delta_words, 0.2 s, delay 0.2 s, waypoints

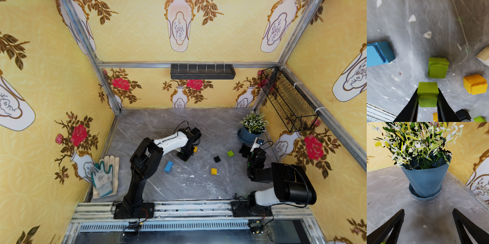R 434 808 471, 30 36 89, 94 6 -34, 92. L 18 843 410, 1 100 0, 58 0 81, 30. Camera 885, 0 77 64, 100 0 0

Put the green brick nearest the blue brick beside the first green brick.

R right 0 L right 7 down 5 away 5 tipnear 1 cw 3 close 30
